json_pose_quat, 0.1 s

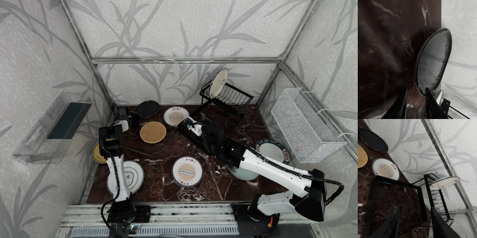R 331 -43 317, 94 17 -29, 33 -53 78, 47. L 598 342 26, 73 -29 -62, 57 -23 79, 26. Camera -120 65 883, 64 0 -77, -1 -100 0
{"right": {"position": [0.331, -0.043, 0.317], "rotation": [0.224, 0.678, 0.428, 0.554], "gripper": 0.047}, "left": {"position": [0.598, 0.342, 0.026], "rotation": [0.360, 0.745, 0.503, 0.249], "gripper": 0.026}}

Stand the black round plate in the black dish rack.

{"right": {"gripper": 0.048}, "left": {"position": [0.613, 0.341, 0.021], "rotation": [0.357, 0.741, 0.513, 0.245]}}
